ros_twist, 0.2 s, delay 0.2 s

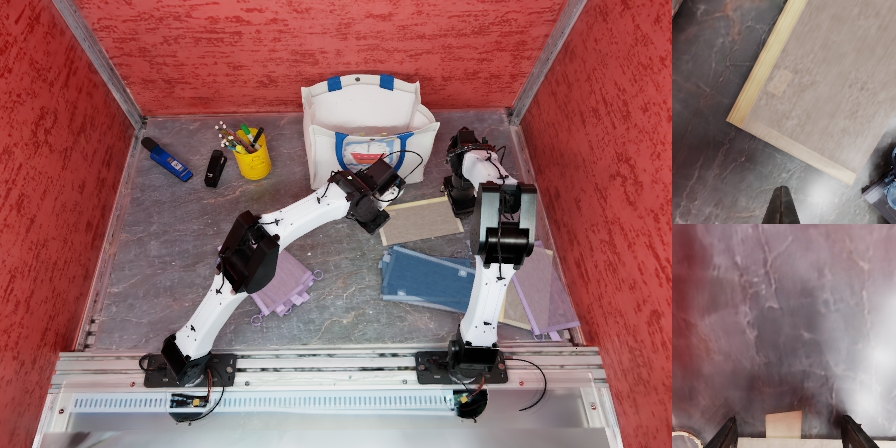R 416 -362 15, 6 -17 -98, -98 -18 -3, 61. L 358 -122 50, 22 -27 -94, -78 -63 0, 0. Camera -142 -30 982, 47 0 -88, -1 -100 -1

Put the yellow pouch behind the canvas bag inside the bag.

right_twist: {linear: {x: 0.010, y: -0.016, z: 0.110}, angular: {x: 0.04, y: 0.03, z: 0.01}}
right_gripper: {position: 0.061}
left_twist: {linear: {x: -0.025, y: -0.013, z: -0.007}, angular: {x: 0.00, y: 0.00, z: -0.02}}
left_gripper: {position: 0.000}
